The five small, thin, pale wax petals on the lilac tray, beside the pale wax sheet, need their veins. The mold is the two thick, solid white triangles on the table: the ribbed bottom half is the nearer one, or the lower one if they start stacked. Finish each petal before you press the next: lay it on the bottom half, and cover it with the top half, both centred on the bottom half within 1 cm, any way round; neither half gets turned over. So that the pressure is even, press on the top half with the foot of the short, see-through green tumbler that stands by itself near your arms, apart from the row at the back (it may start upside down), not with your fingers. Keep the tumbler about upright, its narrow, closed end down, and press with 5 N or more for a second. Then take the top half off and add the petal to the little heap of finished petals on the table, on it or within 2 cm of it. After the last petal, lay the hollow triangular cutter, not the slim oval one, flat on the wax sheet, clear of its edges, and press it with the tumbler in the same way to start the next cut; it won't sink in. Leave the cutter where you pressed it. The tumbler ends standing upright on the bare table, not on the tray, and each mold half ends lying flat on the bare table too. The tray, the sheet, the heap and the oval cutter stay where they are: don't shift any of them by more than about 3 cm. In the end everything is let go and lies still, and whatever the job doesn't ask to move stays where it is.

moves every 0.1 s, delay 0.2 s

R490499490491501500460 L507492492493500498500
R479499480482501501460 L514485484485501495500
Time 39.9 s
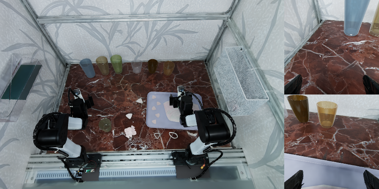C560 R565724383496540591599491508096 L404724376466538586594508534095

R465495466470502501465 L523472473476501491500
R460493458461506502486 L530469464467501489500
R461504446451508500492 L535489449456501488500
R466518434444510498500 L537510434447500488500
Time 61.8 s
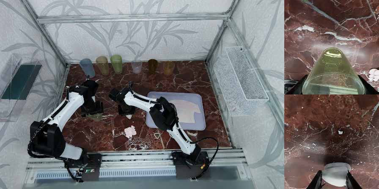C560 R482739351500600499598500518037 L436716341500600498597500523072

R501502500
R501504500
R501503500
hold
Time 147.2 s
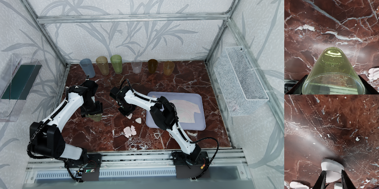C560 R482738352501600497573501569026 L435716340500600498597500523072

hold
hold
hold
R500500500500500500514
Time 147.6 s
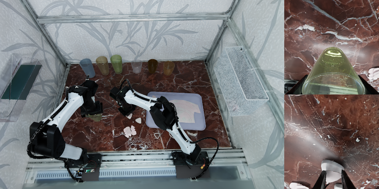C560 R482738352500600498573501569026 L435716340500600498597500523072

R500500500500500500513
R500500500500500500510
hold
hold
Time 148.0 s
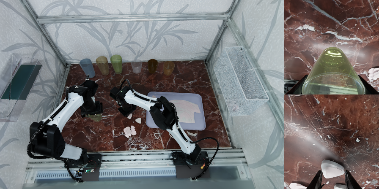C560 R482739352500600498573501569037 L435716340500600498597500523072

hold
R500493500
R500486500
R504482497500498500521
R508478496500495500521
R519476490501489501512
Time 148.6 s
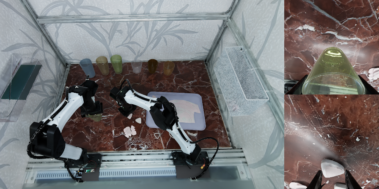C560 R483738352501600497573501569047 L435716340500600498597500523072

R530476484500482500500
R536484480500478500500
R533491483501475501500
R522498492501481502500
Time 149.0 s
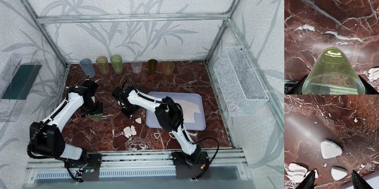C560 R492731345502600497562502579058 L435716340500600498597500523072

R514508498501485502500
R508515502502488502500
R506515502502491501500
R503514503501494501500
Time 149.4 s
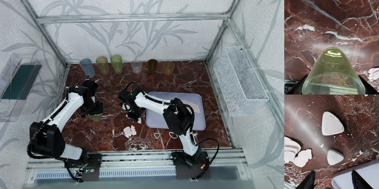C560 R497732342502600497551502586058 L435716340500600498597500523072

R498511507502496502500
R498512506502497502500
R500513505
R501513504
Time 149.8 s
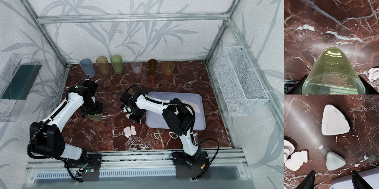C560 R498736342501600497548502588058 L435716340500600498597500523072

R501513505
R501513504
R502514504
R502515503
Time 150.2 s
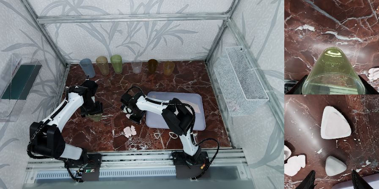C560 R498738342499600498547502588058 L435716340500600498597500523072

R503514503
R504513502
R504512502
R505512501498499497500
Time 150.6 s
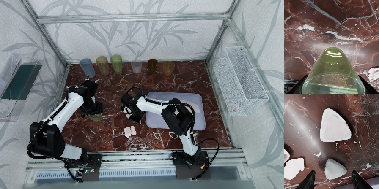C560 R497739343498600499547501588058 L435716340500600498597500523072

R505511501498499497500
R505511501498499497500
R504510501498499498500
R502507501
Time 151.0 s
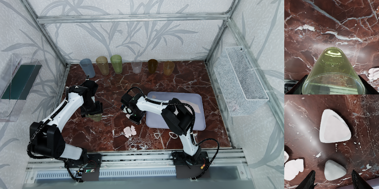C560 R498740343499600499547502588058 L435716340500600498597500523072

R501503500
hold
hold
hold
